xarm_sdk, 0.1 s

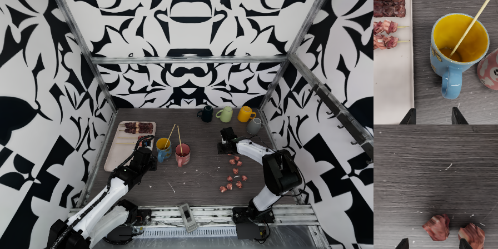R 356 -205 45, 41 2 -91, 6 -100 0, 52. L 258 212 130, 69 -13 -72, -13 -99 6, 39. Camera -128 41 909, 62 -2 -78, -2 -100 1
right.set_servo_cartesian([356.1, -205.2, 45.4, 179.8, -24.0, 3.4])
right.set_gripper_position(472)
left.set_servo_cartesian([258.3, 211.8, 129.6, 175.2, -44.1, -4.1])
left.set_gripper_position(355)

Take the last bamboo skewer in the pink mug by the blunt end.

right.set_servo_cartesian([356.1, -205.2, 45.5, 179.8, -24.0, 3.3])
right.set_gripper_position(469)
left.set_servo_cartesian([268.5, 192.9, 108.0, 179.7, -44.3, -17.5])
left.set_gripper_position(360)
